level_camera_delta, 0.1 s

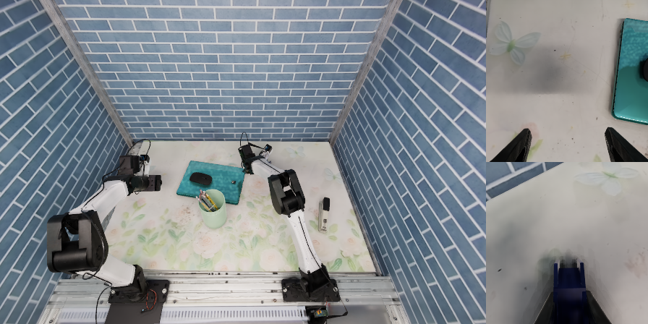R 119 867 697, 47 66 59, 78 1 -63, 27. L -399 773 521, -1 82 57, 100 0 1, 74. Camera 886, 0 77 64, 100 -1 0

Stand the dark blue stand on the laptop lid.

R494461494498497500473 L500500500500500500501
